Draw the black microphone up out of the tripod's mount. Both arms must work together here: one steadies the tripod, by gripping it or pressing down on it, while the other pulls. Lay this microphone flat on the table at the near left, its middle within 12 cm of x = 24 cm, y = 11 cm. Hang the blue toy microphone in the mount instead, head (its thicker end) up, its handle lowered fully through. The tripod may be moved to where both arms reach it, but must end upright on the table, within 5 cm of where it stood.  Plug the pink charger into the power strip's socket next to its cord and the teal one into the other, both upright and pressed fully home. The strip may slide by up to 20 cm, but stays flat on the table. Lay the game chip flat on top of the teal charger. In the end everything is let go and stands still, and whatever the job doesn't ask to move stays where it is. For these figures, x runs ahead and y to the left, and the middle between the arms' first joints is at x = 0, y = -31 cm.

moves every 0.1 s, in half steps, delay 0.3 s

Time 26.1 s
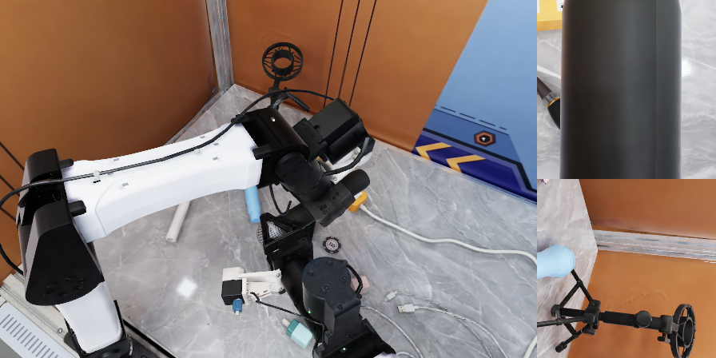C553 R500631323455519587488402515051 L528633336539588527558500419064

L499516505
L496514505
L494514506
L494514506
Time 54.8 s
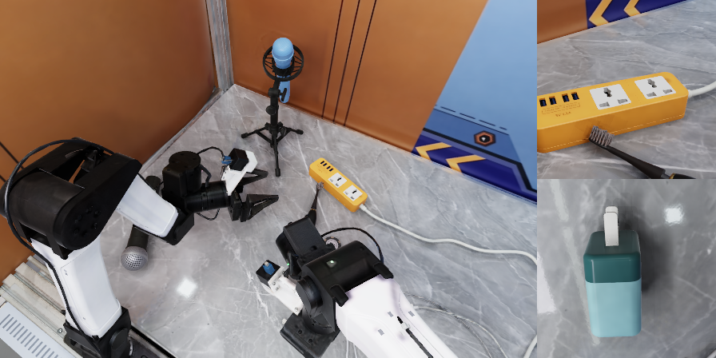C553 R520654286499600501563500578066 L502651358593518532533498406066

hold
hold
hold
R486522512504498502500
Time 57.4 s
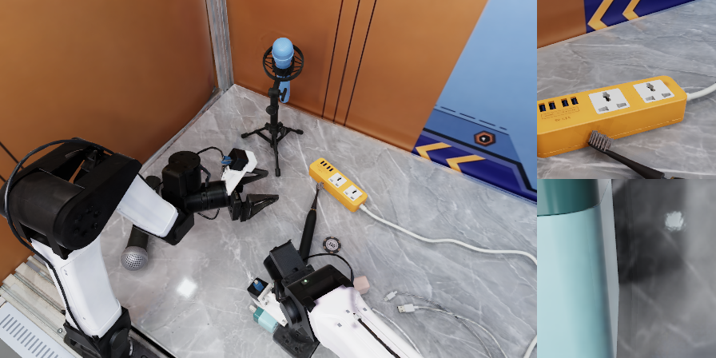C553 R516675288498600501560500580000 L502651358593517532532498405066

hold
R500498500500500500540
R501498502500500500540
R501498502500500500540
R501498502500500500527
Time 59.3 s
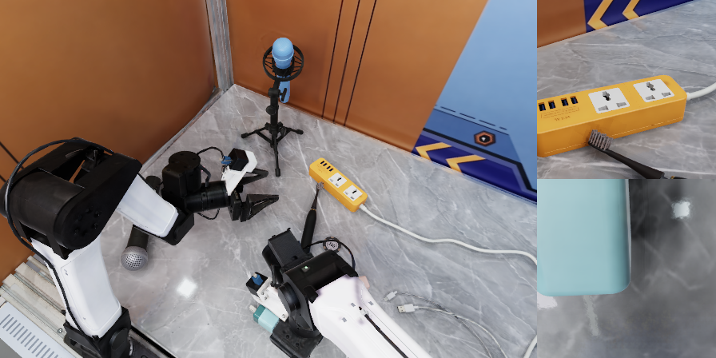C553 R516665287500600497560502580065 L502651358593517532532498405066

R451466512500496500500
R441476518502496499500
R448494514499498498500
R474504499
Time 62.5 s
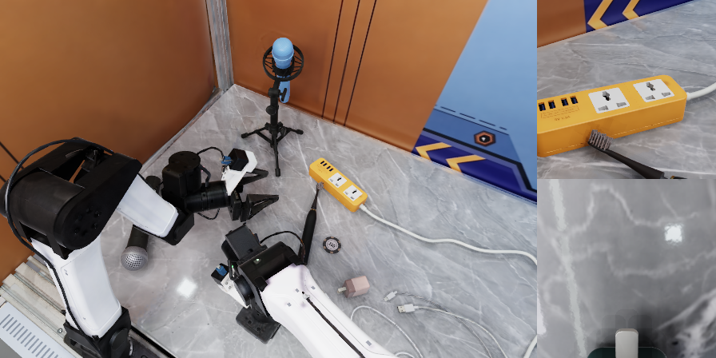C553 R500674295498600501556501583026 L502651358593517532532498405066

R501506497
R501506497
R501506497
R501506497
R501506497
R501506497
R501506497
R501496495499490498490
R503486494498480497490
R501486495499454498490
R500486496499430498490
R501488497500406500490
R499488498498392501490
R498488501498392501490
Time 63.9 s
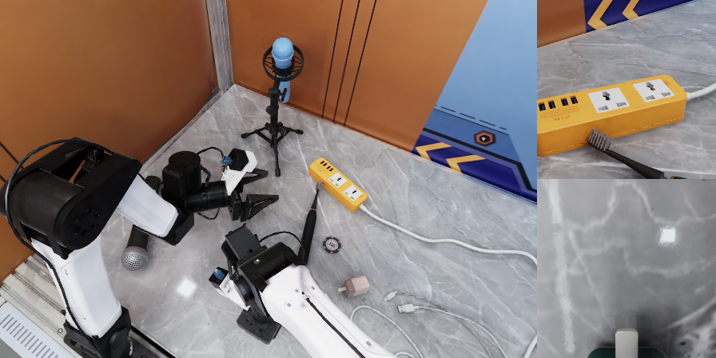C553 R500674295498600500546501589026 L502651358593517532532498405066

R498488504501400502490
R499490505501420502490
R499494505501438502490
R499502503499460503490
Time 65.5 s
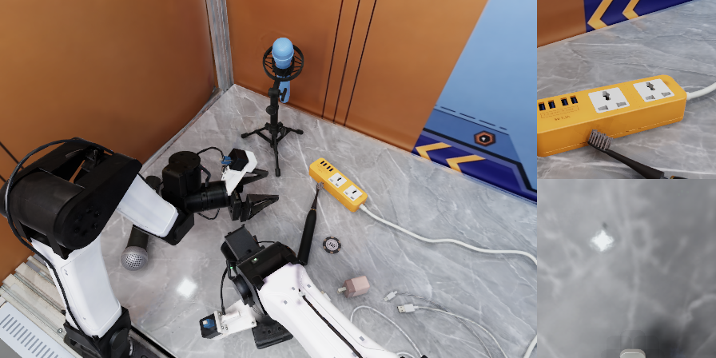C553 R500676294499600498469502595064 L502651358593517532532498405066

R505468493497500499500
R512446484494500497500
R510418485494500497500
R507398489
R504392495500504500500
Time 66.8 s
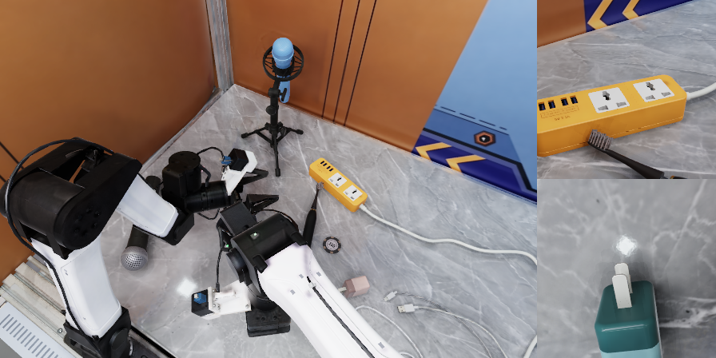C553 R499660294497600494492506600064 L502651358593517532532498405066

R504470502487656505500
R502468503486656504500
R501466506486656504500
R501466506483656503500
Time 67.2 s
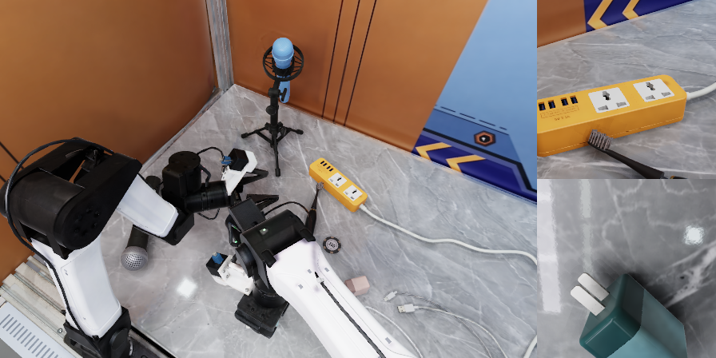C553 R500660294493599491555512583064 L502651358593517532532498405066

R502468508482656501500
R501468509482656501500
R502468508479656500500
R502466508478654499500
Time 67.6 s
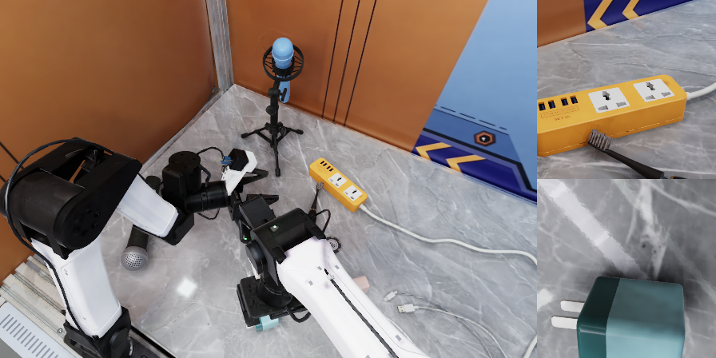C553 R501660294487598488596515523064 L502651358593517532532498405066

R503466512477652497500
R503468512480638498500
R505470509480624498500
R507470508486598496500
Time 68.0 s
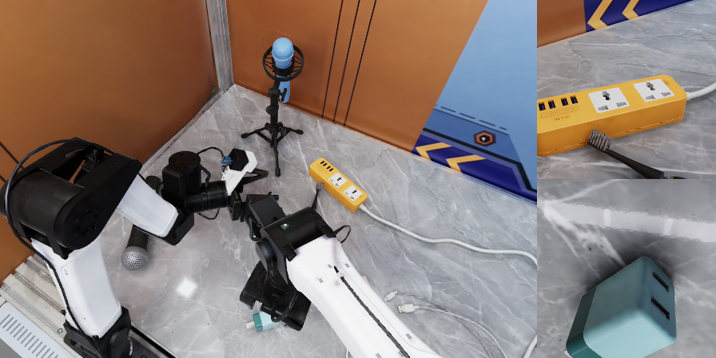C553 R501659293481597487587510452064 L502651358593517532532498405066

R507470508491578496500
R507472508497552499500
R506472506502532499500
R507472508504520500500
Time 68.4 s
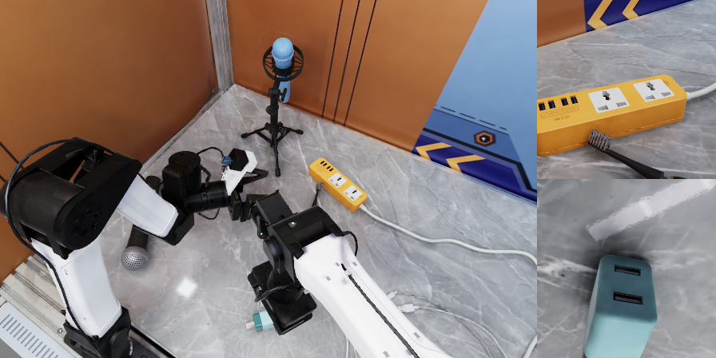C553 R501659294477597487549499413064 L502651358593517532532498405066

R507472508507512500500
R507472508509508499500
R507472508509508499500
R507474508509506499500
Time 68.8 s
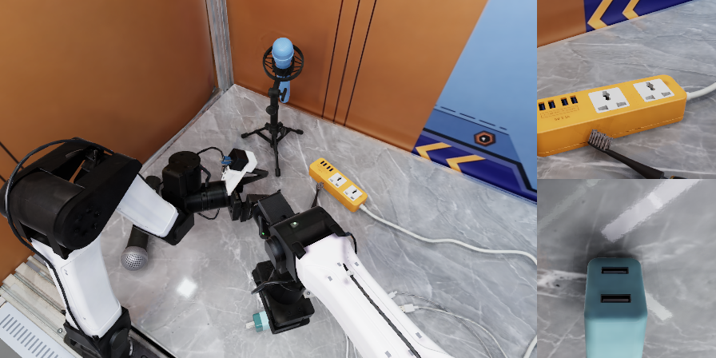C553 R501659294476596487535496406064 L502651358593517532532498405066

R506486506506504499500
R505500501
R505508501
R503508501
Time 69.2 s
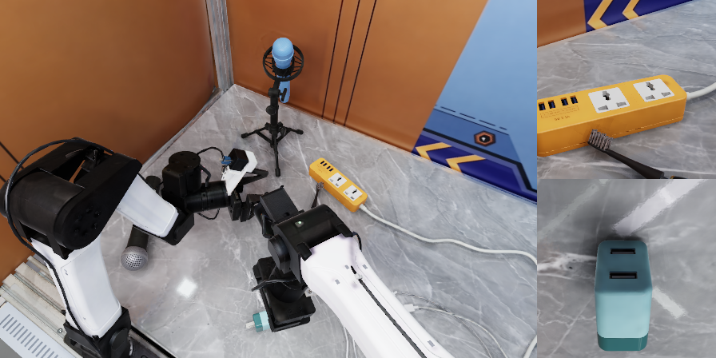C553 R501655294474596491532499405064 L502651358593517532532498405066

R501504502
hold
hold
hold
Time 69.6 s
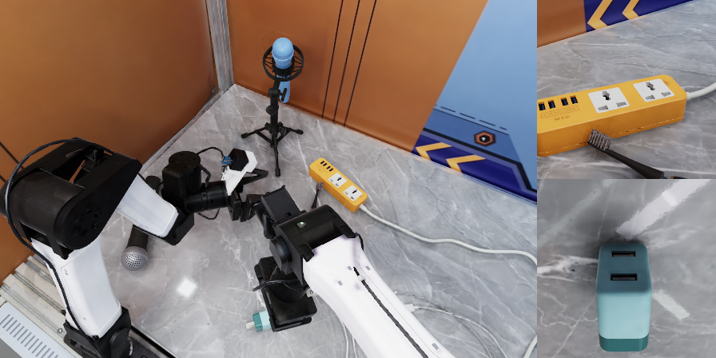C553 R502655295475597492531500405064 L502651358593517532532498405066

hold
R496524509503500501500
R495546519506500503500
R496568516
R495576512504502502500
R492574509
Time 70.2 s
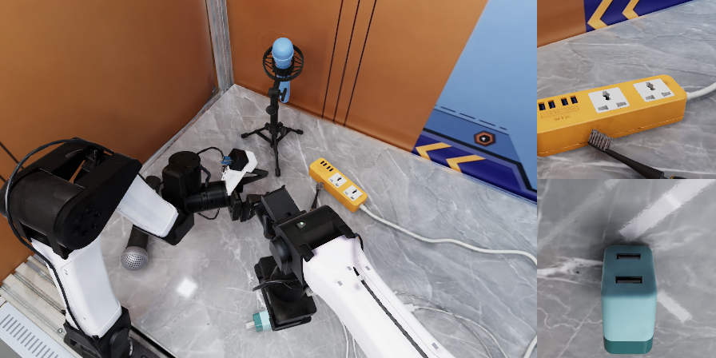C553 R501657295475597493531501405064 L502651358593517532532498405066

R487572505501502502500
R486568499497502499500
R489568493494502497500
R491556489492500498500
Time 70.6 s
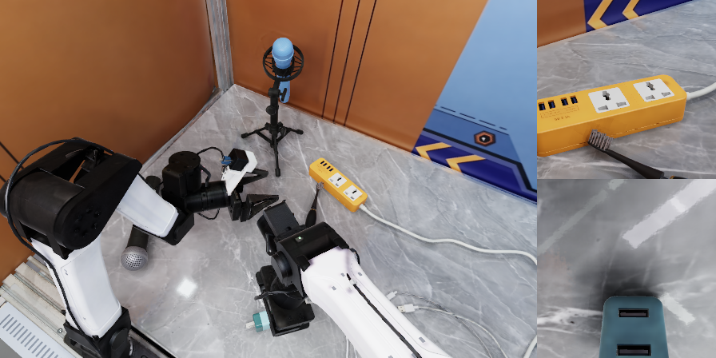C553 R502665295474596494531502405064 L502651358593517532532498405066

R493542488494500497500
R492528491495498499500
R495524491
R497524490494498497460
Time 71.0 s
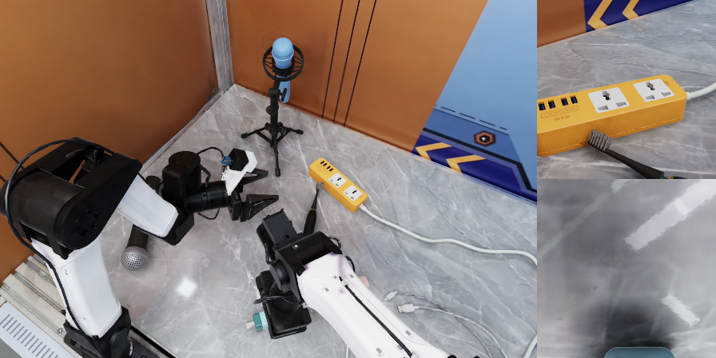C553 R501671296474596494529502404064 L502651358593517532532498405066

R496524489494498497460
R495522491495498499460
R496514493496500498474
R496514493496500498474
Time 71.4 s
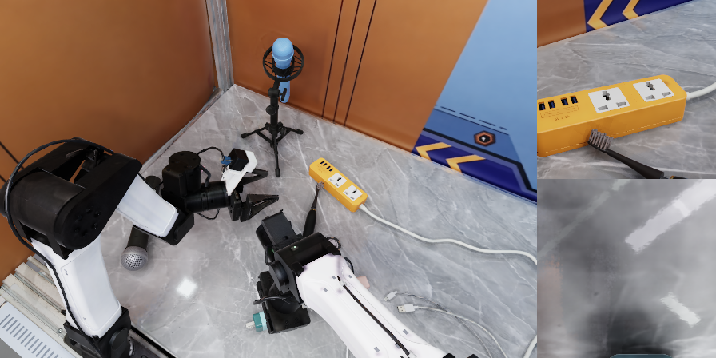C553 R501672296474596494529502404036 L502651358593517532532498405066

R496514493496500498474
R496514493
R496514493
R496514493
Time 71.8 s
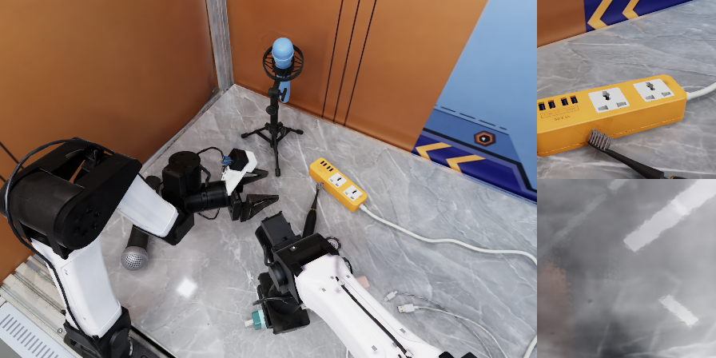C553 R501673295475597493529501404026 L502651358593517532532498405066

R496514493
R496514493
R496514493
R496514493
R497514495
R501486486494498497490
R504458479491498496490
R499430503502492503490
R495402531516488512490
R496410576540472525490
R499424602558458536490
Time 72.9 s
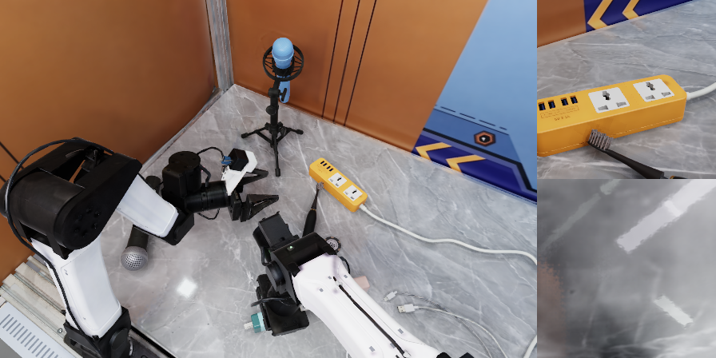C553 R500671294476597490530498405026 L502651358593517532532498405066

R517432629579442540490
R525428647593432541490
R529418654607424533490
R529406659616420525490
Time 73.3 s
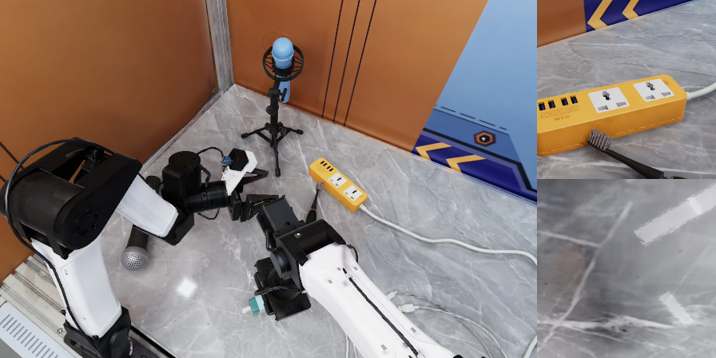C553 R501667305466594503542518411026 L502651358593517532532498405066

R533398657624420514490
R537392656629420507490
R550394654630424494490
R558402652631428487490
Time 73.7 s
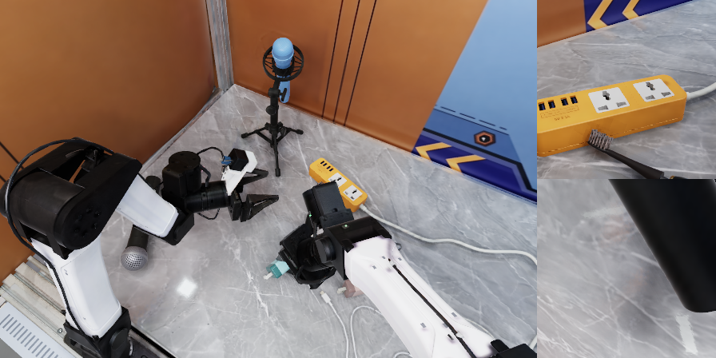C553 R508665322453585524560551438026 L502651358593517532532498405066

R565406649633434474490
R571402646636438468490
R576392639635442459490
R581382636637446453490
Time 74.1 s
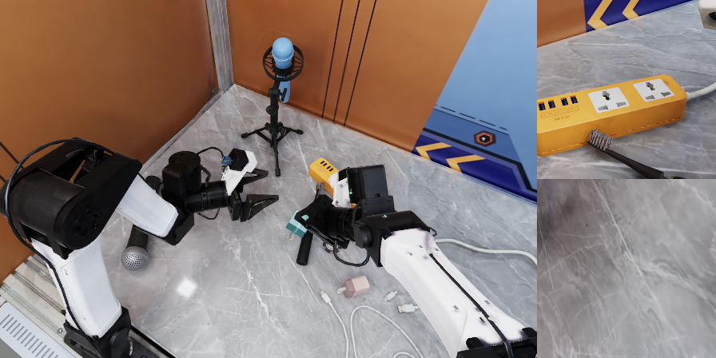C553 R519657343443567547573568492026 L502651358593517532532498405066

R577388617627454452490
R570400598615462455490
R552440569591470461490
R536476551573478470490
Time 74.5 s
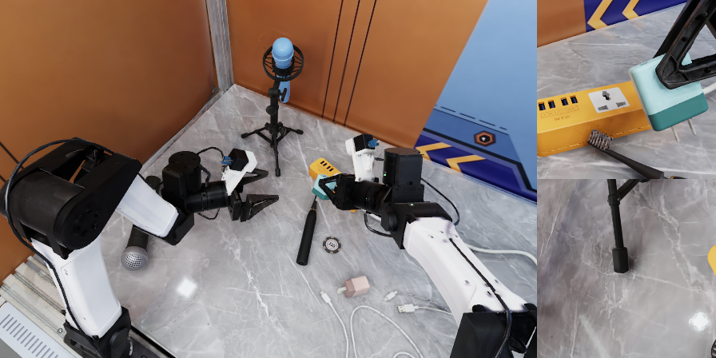C553 R534651367439545566579539547026 L502651358593517532532498405066

R518502527549484481490
R505512513531486489490
R501488506525490495490
R501466506523492496490
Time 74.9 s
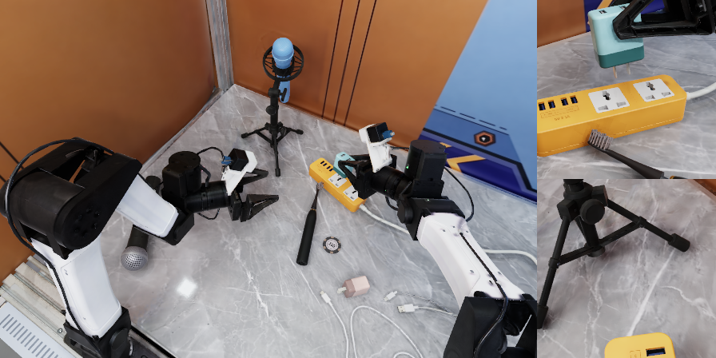C553 R543652375439534572579512561026 L502651358593517532532498405066

R503456505522492499490
R503456505520494498490
R503458505520494498490
R503458505518494499490
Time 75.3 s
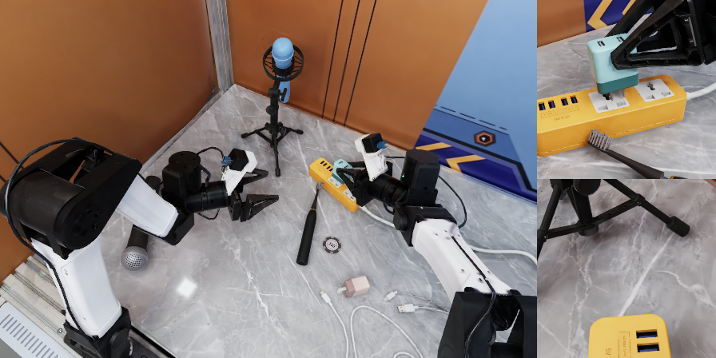C553 R543657376439534572578508563026 L502651358593517532532498405066

R502462503516494500490
R502468503512496500490
R502474503509498499490
R504480502
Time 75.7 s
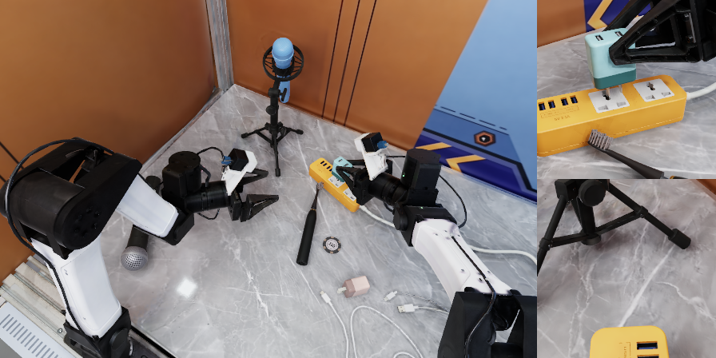C553 R542656376438531572576505564026 L502651358593517532532498405066

R505484501
R505486501
R503486501
R501488502
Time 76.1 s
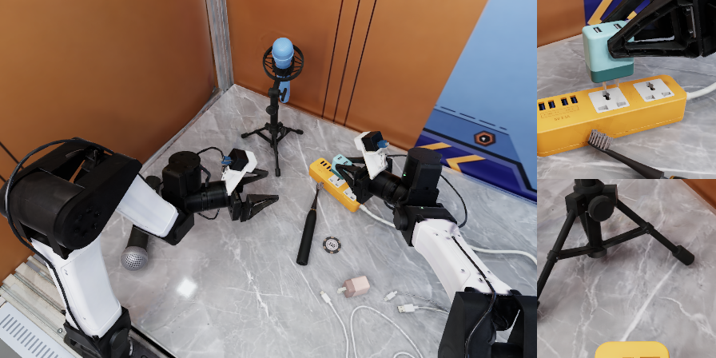C553 R542654376436528572575502566026 L502651358593517532532498405066

R500488500
R500488500
R500488500
R500488500
R500488500
R500490500
R500492500
hold
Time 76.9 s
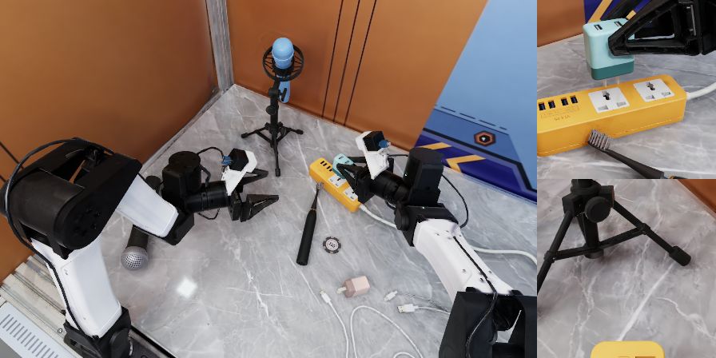C553 R542653376436528572575502566026 L502651358593517532532498405066

hold
R500506500
R500506500
R494514497
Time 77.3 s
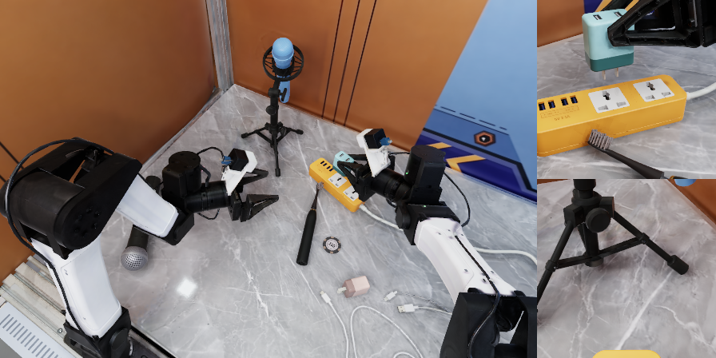C553 R542651376436527572575501566026 L502651358593517532532498405066

R489522493500500500490
R485528490503502501490
R485526490
R486512496507502500490
R487494501507500500490
R490488503507500500490
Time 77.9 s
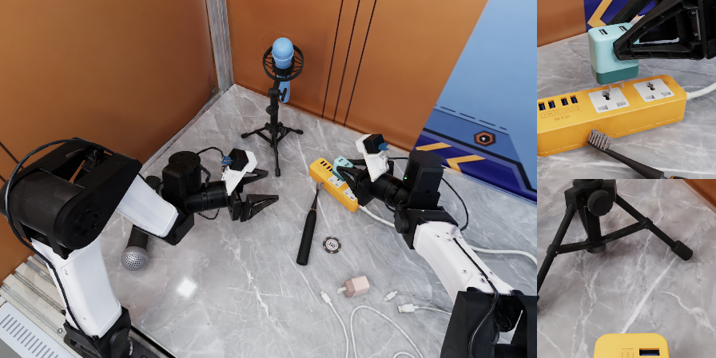C553 R542656375437529572576502566026 L502651358593517532532498405066

R492490502
R494492501
R494494501
R494496501
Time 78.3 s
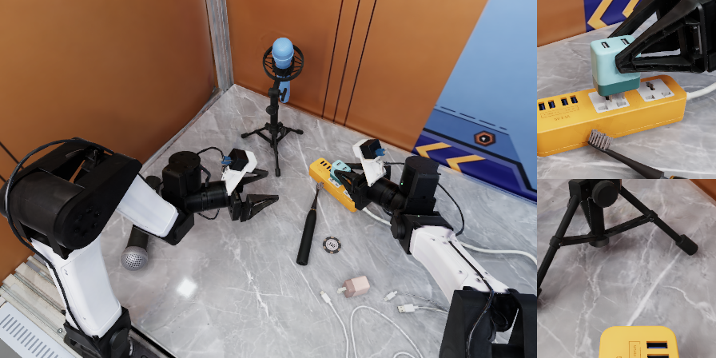C553 R541657374437528572576501566026 L502651358593517532532498405066

R494498501
hold
hold
hold
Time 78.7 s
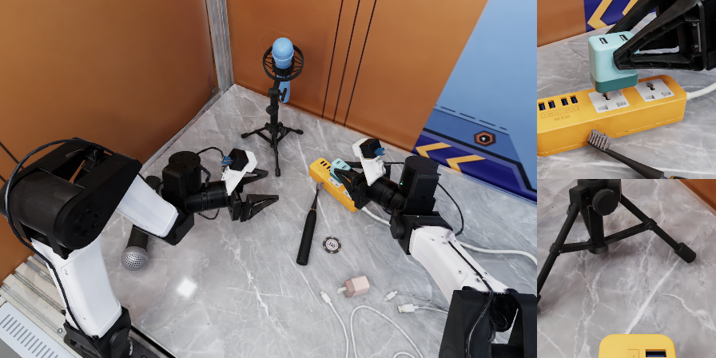C553 R541656375437526573576499565026 L502651358593517532532498405066

R502502499
hold
hold
hold
hold
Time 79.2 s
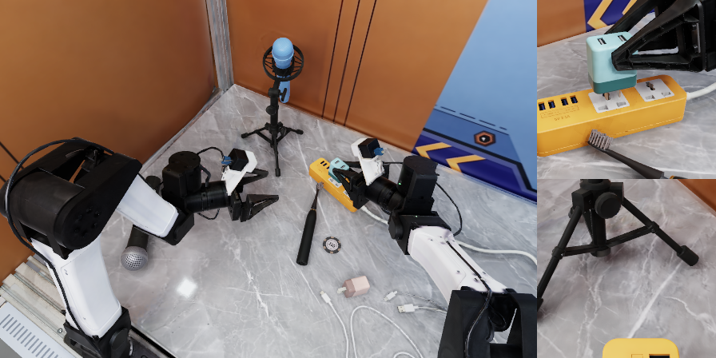C553 R540656375437526573576500565026 L502651358593517532532498405066

R500500500
R496500498
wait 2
R496504500
R496510500
R497516499
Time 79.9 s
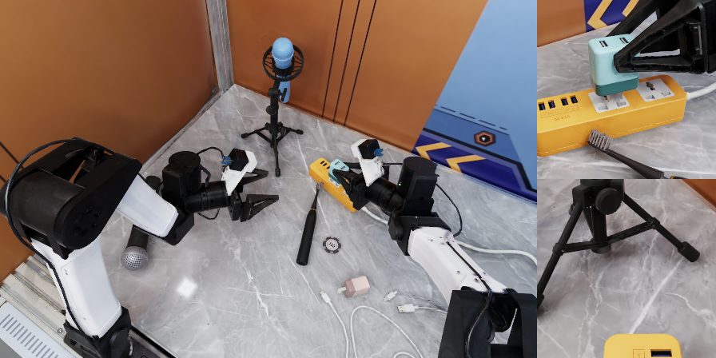C553 R540656374437526573576500565026 L502651358593517532532498405066

R497522499
R497528499
R498532501
R497534499
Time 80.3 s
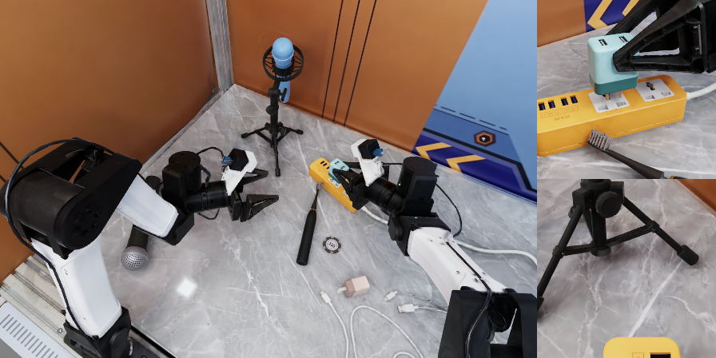C553 R540656375437526573576499565026 L502651358593517532532498405066

R497536499
R497538499
R499538498494500501490
R497538499494500501490
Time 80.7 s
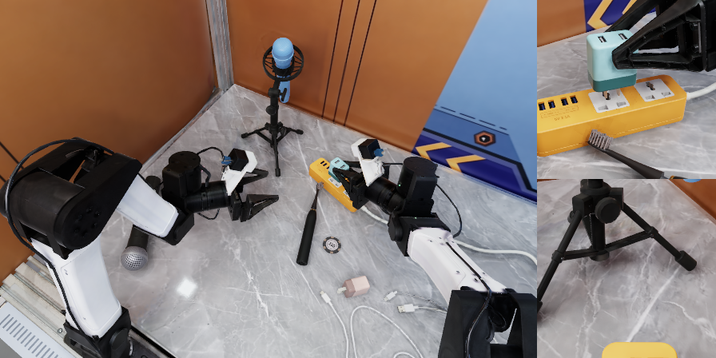C553 R540655375437524574576498565026 L502651358593517532532498405066

R499540498494500501490
R498540497493500500490
R498540497493500500490
R498540497493500500490
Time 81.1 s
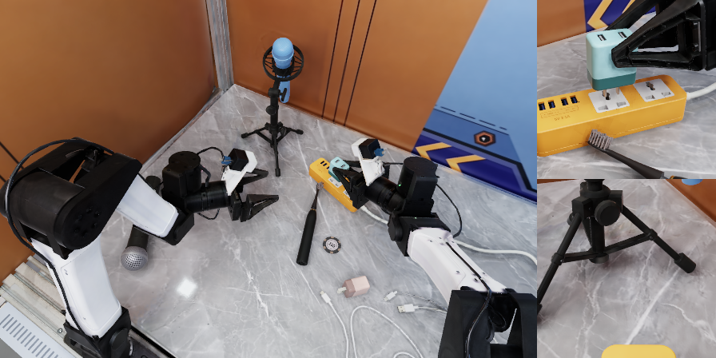C553 R540655375437524574576498565026 L502651358593517532532498405066

R499534498
R501522497
R502506499
hold
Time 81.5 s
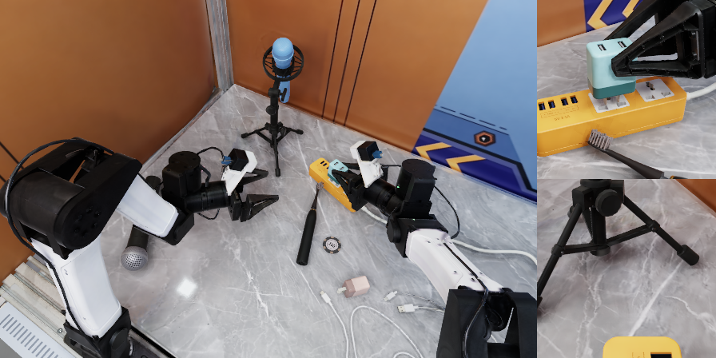C553 R540658375437525574576499565026 L502651358593517532532498405066

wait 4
R503564485481502499490
R504632470462504499490
R507686448444506500490
R506738427424506500490
R508776405409508499490
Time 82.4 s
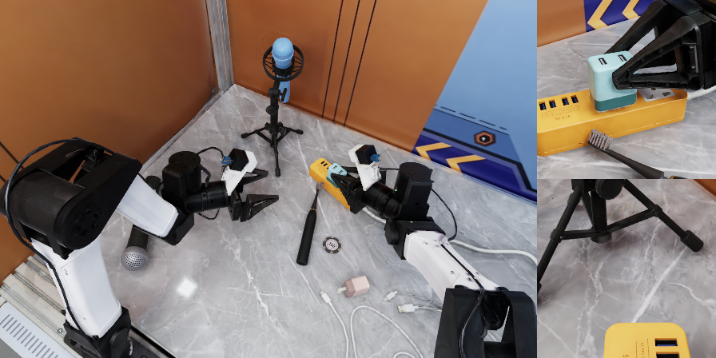C553 R540660375437526573576500565026 L502651358593517532532498405066

R508816382393508499490
R509830368388508498490
R509852352378510497490
R509848352378510497490
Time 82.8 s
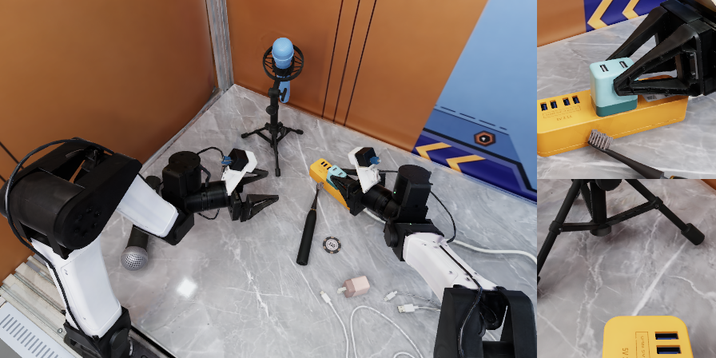C553 R540662374437526573576500565026 L502651358593517532532498405066

R510844353380510496490
R510844353380510496490
R510842353380510496490
R508774394406508497490
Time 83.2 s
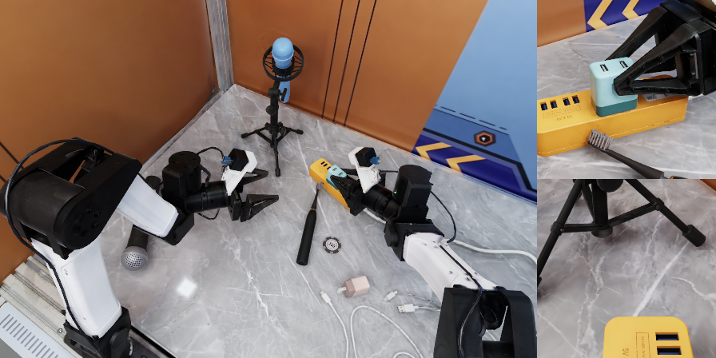C553 R540662374437526573576500565026 L502651358593517532532498405066

R505706433430506499490
R503634461456504500490
R501566486479502500490
R499532494491500501490
R499496503502500499490
hold
hold
R499502503500500500529
R499502503500502500529
R499502503500500500525
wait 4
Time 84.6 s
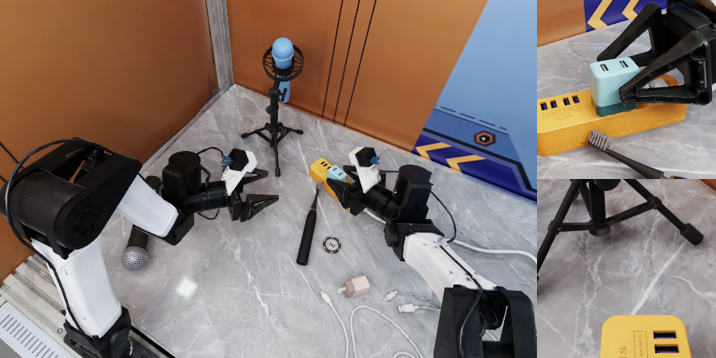C553 R540662374437526573576500565054 L502651358593517532532498405066

hold
R498496501
hold
hold
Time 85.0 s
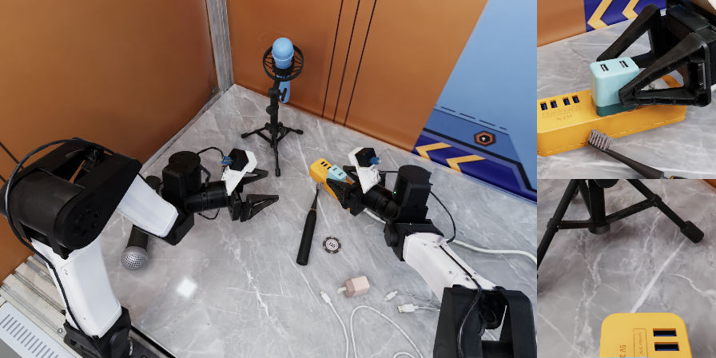C553 R540662375437526573576500565054 L502651358593517532532498405066

hold
hold
R507482484
R518462471498498501500
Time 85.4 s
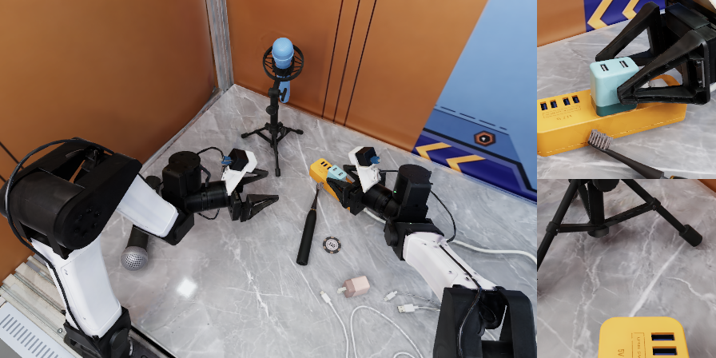C553 R540662375437526573576500565054 L502651358593517532532498405066

R531436454
R542392448500500500500
R548376459499506503500
R547386466493510504500
R529442467466518513500
R516500463439524522500
